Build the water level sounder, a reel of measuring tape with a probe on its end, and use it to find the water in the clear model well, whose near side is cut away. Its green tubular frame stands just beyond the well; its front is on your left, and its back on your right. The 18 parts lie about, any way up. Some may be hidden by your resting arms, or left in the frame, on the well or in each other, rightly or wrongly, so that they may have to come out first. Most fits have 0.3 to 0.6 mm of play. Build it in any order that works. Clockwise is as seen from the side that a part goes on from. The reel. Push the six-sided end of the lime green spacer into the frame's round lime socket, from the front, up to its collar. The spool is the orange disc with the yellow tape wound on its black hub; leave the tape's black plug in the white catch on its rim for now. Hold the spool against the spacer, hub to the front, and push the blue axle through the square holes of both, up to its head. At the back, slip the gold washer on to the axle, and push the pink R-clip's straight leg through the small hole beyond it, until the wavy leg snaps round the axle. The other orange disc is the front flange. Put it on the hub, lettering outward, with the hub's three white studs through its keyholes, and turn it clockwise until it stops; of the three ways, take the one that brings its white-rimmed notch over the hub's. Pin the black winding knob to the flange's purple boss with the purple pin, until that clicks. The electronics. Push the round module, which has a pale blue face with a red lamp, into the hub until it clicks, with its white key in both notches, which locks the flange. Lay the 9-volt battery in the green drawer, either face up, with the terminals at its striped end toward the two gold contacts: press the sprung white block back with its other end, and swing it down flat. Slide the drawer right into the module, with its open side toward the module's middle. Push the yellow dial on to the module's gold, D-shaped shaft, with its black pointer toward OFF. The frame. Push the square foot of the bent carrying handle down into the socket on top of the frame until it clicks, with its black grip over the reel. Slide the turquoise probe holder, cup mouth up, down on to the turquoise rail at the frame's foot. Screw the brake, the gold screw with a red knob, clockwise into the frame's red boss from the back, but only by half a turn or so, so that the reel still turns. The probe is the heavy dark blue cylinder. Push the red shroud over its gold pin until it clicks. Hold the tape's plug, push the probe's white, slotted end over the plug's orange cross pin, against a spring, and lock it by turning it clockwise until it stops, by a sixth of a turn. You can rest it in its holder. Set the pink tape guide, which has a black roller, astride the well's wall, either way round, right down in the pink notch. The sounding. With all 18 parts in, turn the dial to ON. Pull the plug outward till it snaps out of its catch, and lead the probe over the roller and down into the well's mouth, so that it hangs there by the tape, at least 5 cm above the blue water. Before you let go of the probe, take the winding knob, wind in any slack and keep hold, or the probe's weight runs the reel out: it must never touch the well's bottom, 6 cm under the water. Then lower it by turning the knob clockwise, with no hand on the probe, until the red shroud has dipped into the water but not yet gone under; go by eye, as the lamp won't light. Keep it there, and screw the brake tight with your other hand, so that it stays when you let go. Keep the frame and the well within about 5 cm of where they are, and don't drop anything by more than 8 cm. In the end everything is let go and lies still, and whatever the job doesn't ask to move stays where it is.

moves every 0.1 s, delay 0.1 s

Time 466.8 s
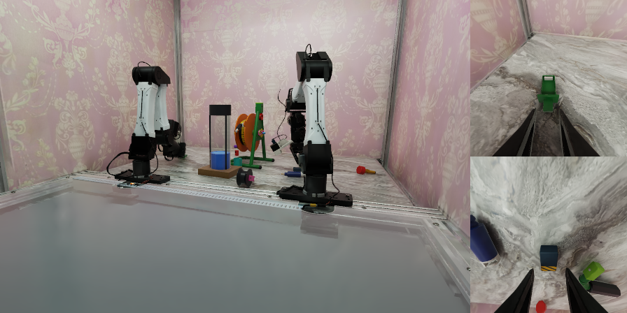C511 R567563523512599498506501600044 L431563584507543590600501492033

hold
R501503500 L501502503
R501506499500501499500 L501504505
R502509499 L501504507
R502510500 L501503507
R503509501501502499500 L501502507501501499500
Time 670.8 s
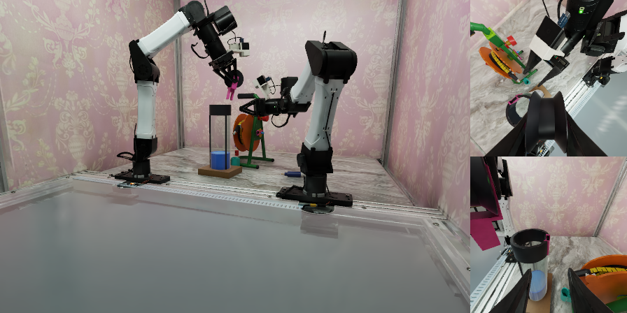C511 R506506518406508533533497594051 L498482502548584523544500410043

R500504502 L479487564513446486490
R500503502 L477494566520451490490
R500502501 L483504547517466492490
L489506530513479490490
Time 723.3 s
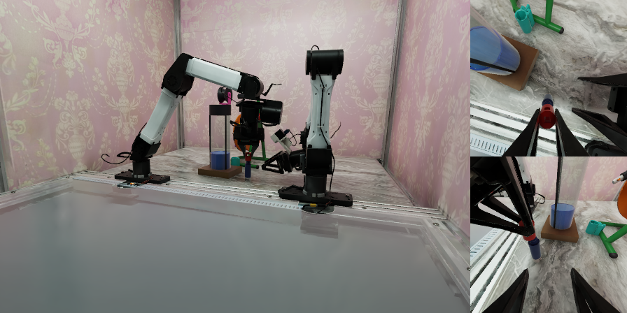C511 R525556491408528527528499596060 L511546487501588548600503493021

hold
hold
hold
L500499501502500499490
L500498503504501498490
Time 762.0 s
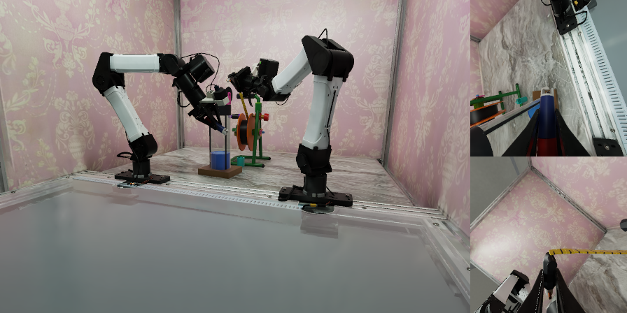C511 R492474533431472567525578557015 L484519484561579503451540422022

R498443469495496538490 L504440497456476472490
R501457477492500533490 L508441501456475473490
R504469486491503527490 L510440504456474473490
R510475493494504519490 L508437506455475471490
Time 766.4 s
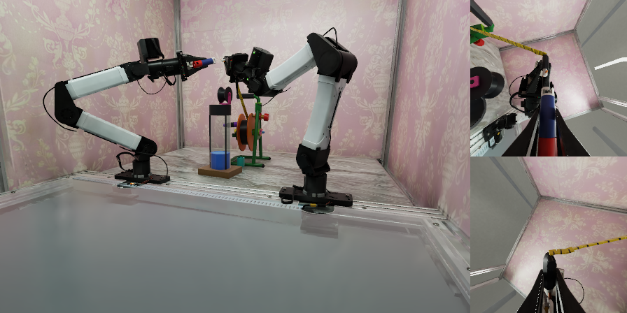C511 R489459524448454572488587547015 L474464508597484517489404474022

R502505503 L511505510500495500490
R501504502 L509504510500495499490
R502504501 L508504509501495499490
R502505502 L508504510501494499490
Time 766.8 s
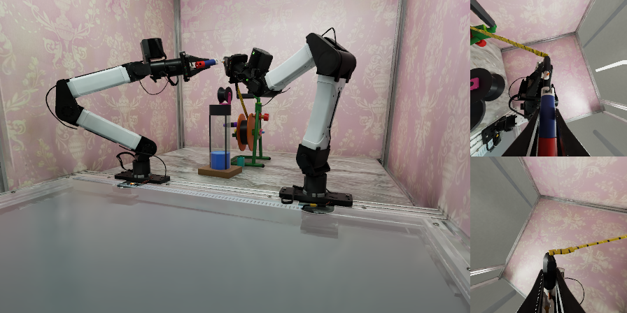C511 R489460524447454571488587547015 L476464509597485519490404475022

R503505502 L509505509501495499490
R503505502 L510507510501495499490
R503505502 L511508510501495500490
R502506502 L509506508502496500490
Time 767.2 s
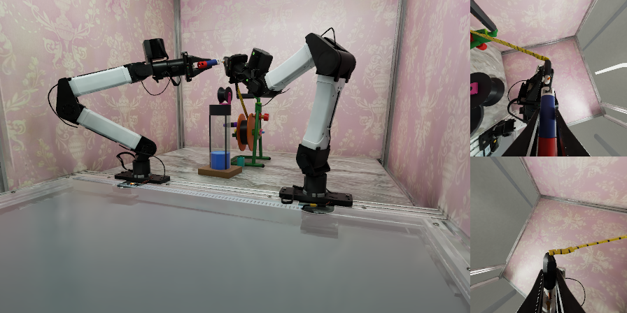C511 R489460524447454571488587548015 L477464511596484523490404476022

R502506502 L506505505502497499490
R502505502 L504504504502497499490
R501504501 L503504503502498499490
L502503502
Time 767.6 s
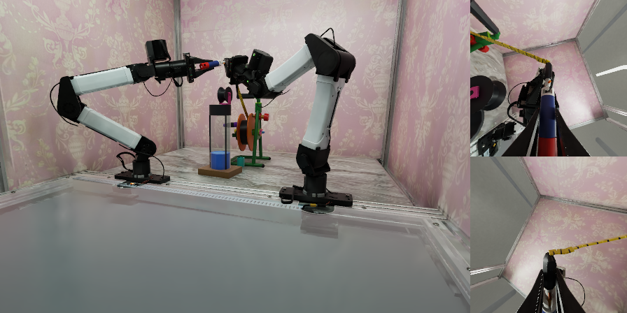C511 R489461525447454571488587548015 L479465512596484525491403476022

L502504502
L502504502
L501502501
hold
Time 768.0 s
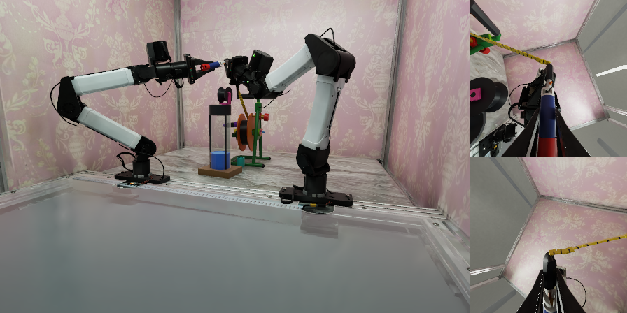C511 R490461525447454571488587547015 L479466512595484526491404474022

hold
hold
hold
hold
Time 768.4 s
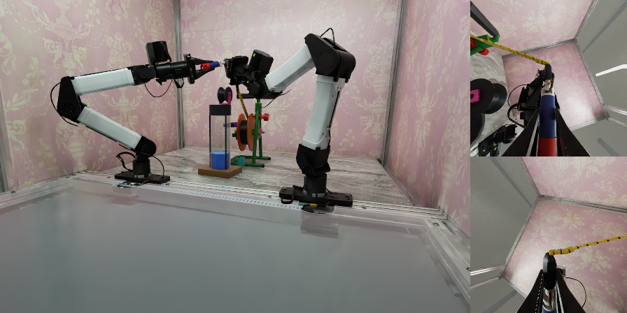C511 R490461525447454571487587547015 L479465513595483526490404474022

hold
L501500500499499500490
L503500500499498499490
L503500500499497498490
L504500503498496498490
L503500505499496498490
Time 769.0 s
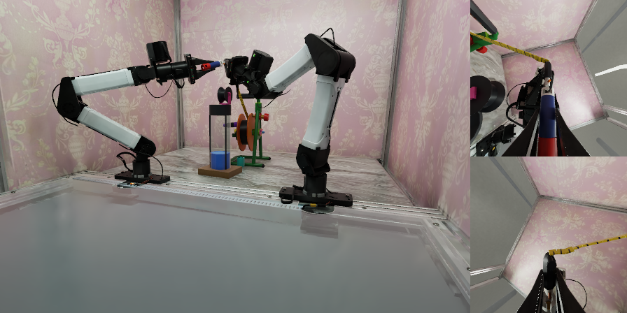C511 R490461525447454571488587547015 L480466511595482526489404474022

L503498507499496499490
L502498507
L503497506
L502497504
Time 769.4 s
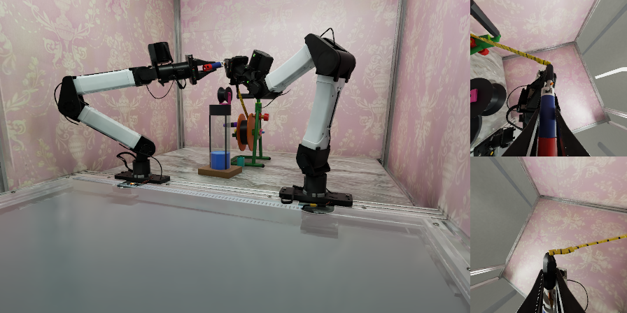C511 R490461525447454571488587547015 L481466512594482529490404475022

L501496502
L500496502
L500496502
L500496502
L500496502
L500496502
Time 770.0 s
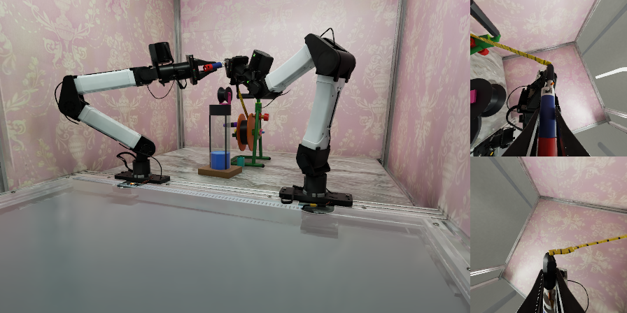C511 R490461525448454572488587547015 L481466513594482529490404475022

L499496501
L499496501
L498496500
L498496500
L498496500
L498497500
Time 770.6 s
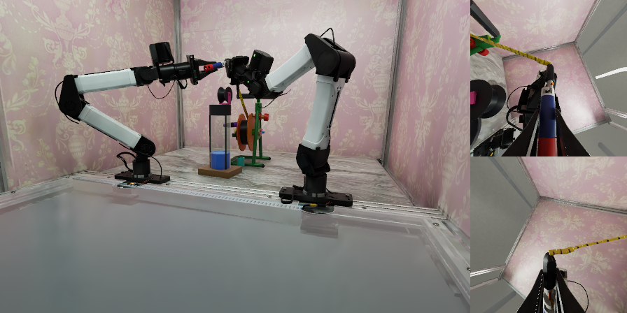C511 R490461525448454572488587547015 L482466513594482529490404475022

L499498500
hold
hold
hold
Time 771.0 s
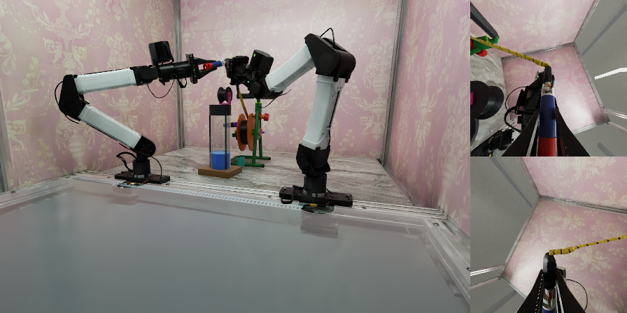C511 R490461525447454571488587547015 L481465513594481529489404475022

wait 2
L501501500499501499490
R500500500500500499490 L501501501498501498490
L502500502498501497490
R499501500 L502500503498501497490
L503500503501499500490
R498501499500499499490 L503500504505498503490
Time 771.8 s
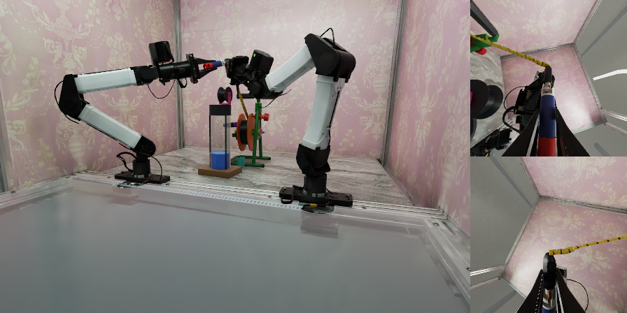C511 R490461525447454571488587547015 L481465513594481529488403477022

R498501499 L503499504505497504490
R498500499 L502498504506497504490
L501499502503499502490
R498500499 L500500501500500499490
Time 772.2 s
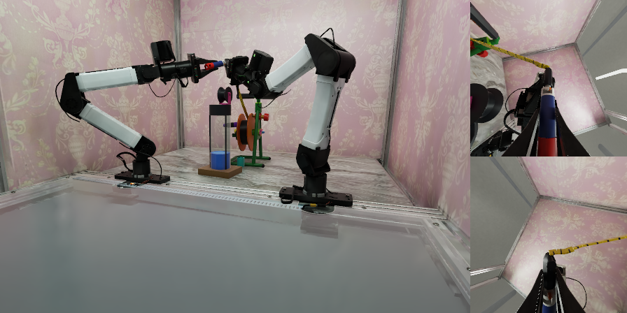C511 R490461525447454571488587547015 L482465514594483530490404475022

R498500499
hold
hold
hold
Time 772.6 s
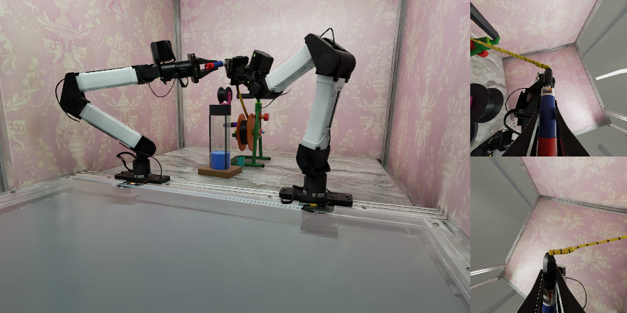C511 R490461525447454571488587547015 L482465514594483530490404476022

hold
hold
hold
hold
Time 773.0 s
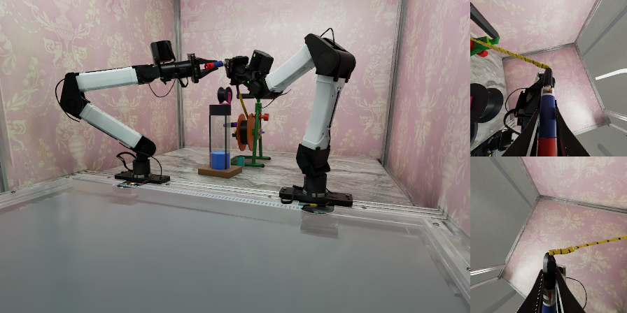C511 R490461525447454571488587547015 L482465514594483529490404476022

hold
hold
hold
hold
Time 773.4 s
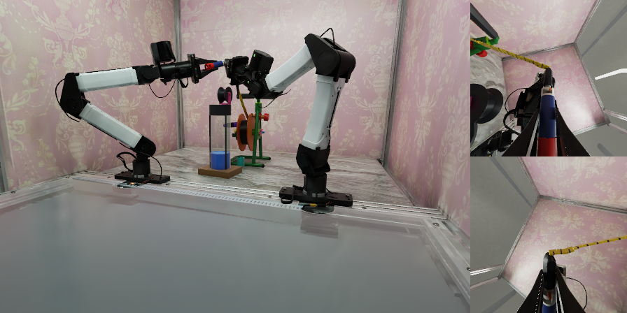C511 R490461525447454571488587547015 L482465514594482529489404475022

R497501498500498499490 L501500503
R495502497500497498490 L502500504500499499490
R492503495500496498490 L503500506500498498490
R490504494500495497490 L504500508500497498490
R490504494500495497490 L503500508500497498490
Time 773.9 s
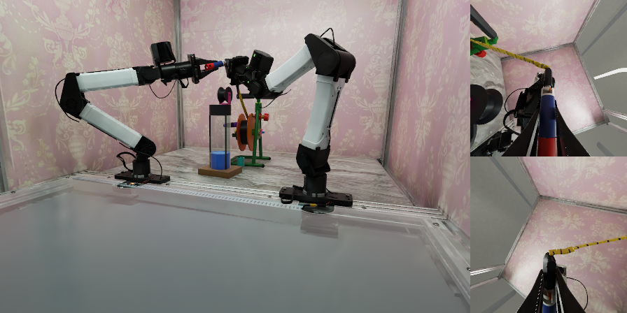C511 R490461525447454571488587547015 L483465515594481529488404475022

R490505494500495497490 L503500507
R489505494500494497490 L503500507
R489505494500494497490 L502500507
R489505494500494497490 L502500507
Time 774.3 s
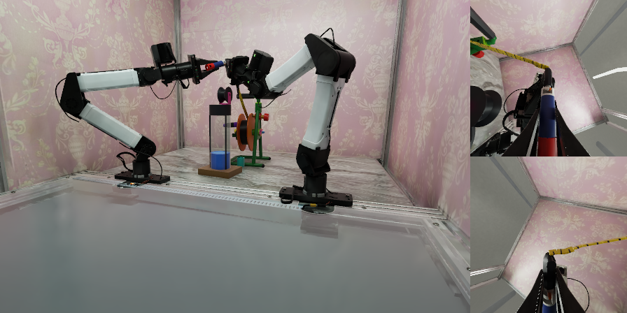C511 R490461525448454572488587547015 L483465515594479529487404474022

R489505494499494497490 L502500507
R489505494499494497490 L502500506
R489505494499494497490 L501501506
R488506494499494497490 L501501506
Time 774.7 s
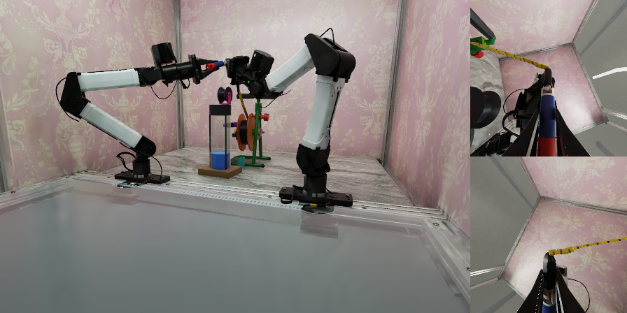C511 R491461526448454572488587548015 L483464515594479529486404474022

R488505494499494497490 L501501506
R488505494499494497490 L501501506
R488506494499494497490 L501501506
R488506494499494497490 L501501506
R488505494499494497490 L501501506
R488505494499494497490 L501501506
R491504495500495498490 L501500505499498501490
R493503496500497498490 L501500503
R494503497500497498490 L501500503
R496502498500498499490 L501500502500499500490
R498501499500500500490 L501500500
R499500500
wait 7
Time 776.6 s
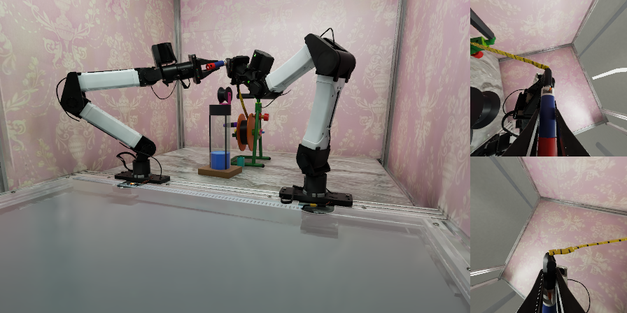C511 R491461526448453572488587548015 L483464515593479529486404474022

hold
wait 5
R498501499500499500514
R499501499500499500506
hold
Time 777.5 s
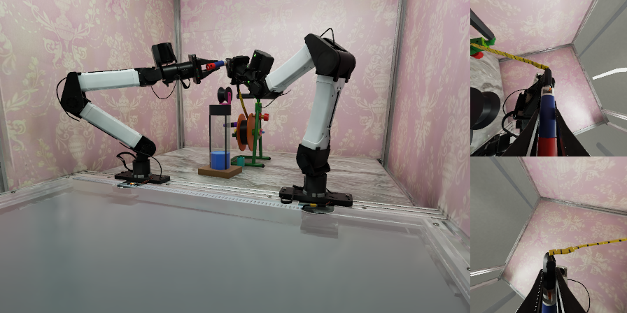C511 R489461525446454570488587548020 L483464516593479530486404474022

R511497506500505502500 L500501496500503501490
R515494507500506503500 L499500494500504501490
R514494506500506503500 L500501494500504501490
R514494506500506503500 L500501495500503501490
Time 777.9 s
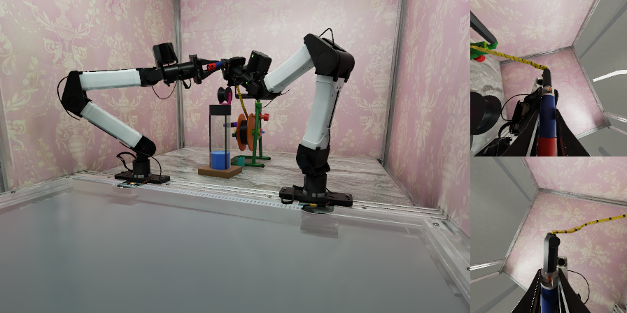C511 R486462523442455568487588547022 L484464517592479532487404474022

R513495505500505503500 L501502495500503502490
R512495505501505503500 L501502496500503502490
R512495505501505503500 L501502496500503502490
R511495504501505503500 L501502495499503502490
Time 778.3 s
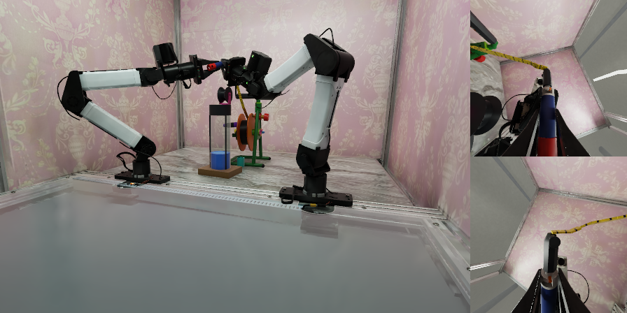C511 R486463523442456568488588547022 L484465517592479532487404474022

R511494504501505503500 L501502495499503501490
R510494504501505503500 L500502497
R510494503501504503500 L500502497
R510494503501504503500 L500501497
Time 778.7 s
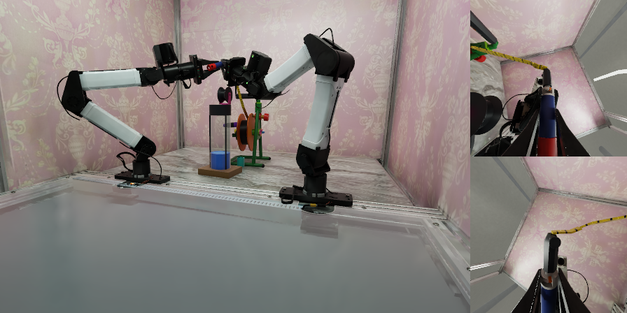C511 R486463523442456568488588546022 L484465517593479532488404474022

R510494503501504503500 L500501497
R509494503501504503500 L500501497
R509493503501504503500 L500501497
R509493503501504503500 L500500497
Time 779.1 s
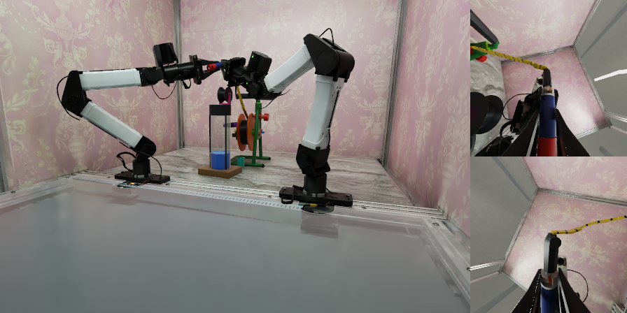C511 R486463524442456568488588546022 L484465517593480532488404474022

R509493503501504503500 L500500497
R509493503501504503500 L500501497
R509494503501504503500 L500500497
R509493503501504503510 L500500497
R509493503501504503510 L500500497
R501495497501500501506 L499498499
R483499487501492498500 L499495503500498498490
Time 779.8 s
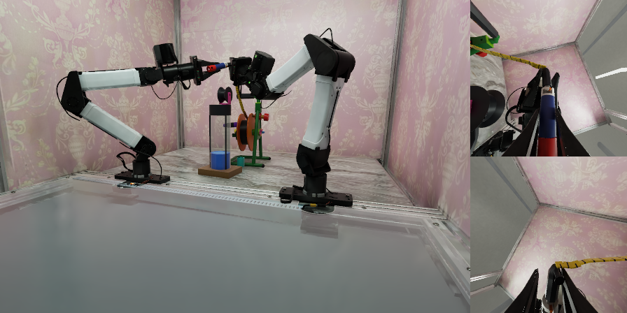C511 R496461529455453576490587548031 L484466515595482527489404475022

R478502486501490496500 L498495505501497498490
R481502489501491496500 L498495505501496498490
R487502494502488494500 L498495505501497498490
R492502498502485492500 L499495504501497498490
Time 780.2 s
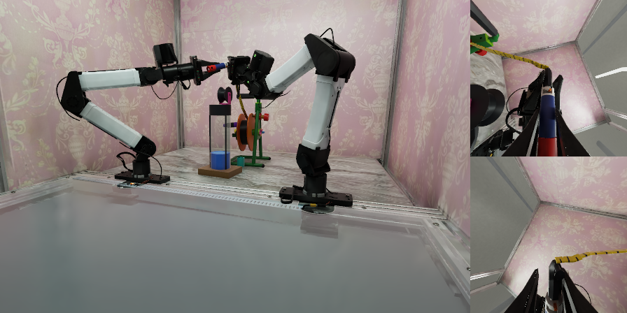C511 R492461526450453573488587548031 L484466515594482528489404475022

R495502501502482491500 L499495503501498498490
R496501502501481491500 L499496503
R495500502501480491500 L499496501
R494500501501479491500 L499497500
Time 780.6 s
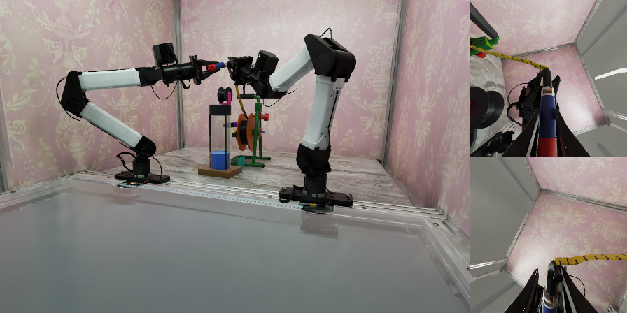C511 R493461527438455565489586550031 L484466515594481529488404475022

R494503502500479491500
R494506505499479491500
R493509506498479490500
R494509507497479490500
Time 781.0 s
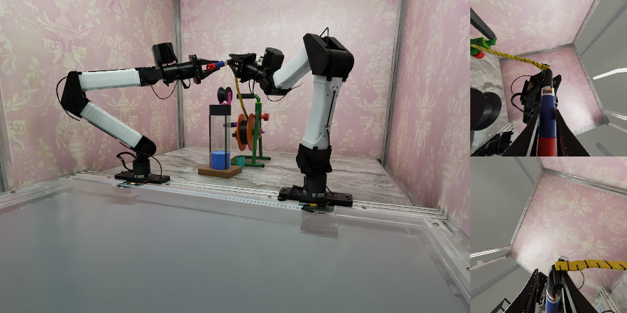C511 R493458528423458549487585552031 L484465516593480529487404475022

R494509504497484493500
R494509503496489495500
R495510502495494497500
R497508505496497499500
